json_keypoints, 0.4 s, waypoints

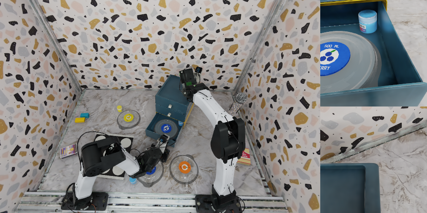R 527 -223 235, 73 -34 -59, -42 -91 1, 14. L 280 -72 45, 80 -51 -32, -53 -85 0, 0. Camera -139 -43 866, 64 1 -77, 2 -100 0
{"right": {"points": [438.6, -182.0, 305.8, 533.7, -207.6, 235.2, 519.7, -238.3, 235.5]}, "left": {"points": [184.2, -11.0, 84.4, 274.7, -80.3, 45.4, 285.4, -63.4, 45.3]}}

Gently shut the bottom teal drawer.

{"right": {"points": [439.1, -181.8, 301.8, 529.7, -214.3, 229.5, 521.4, -232.5, 230.0]}, "left": {"points": [248.6, -39.1, 77.1, 342.4, -110.6, 52.7, 353.1, -93.7, 52.6]}}
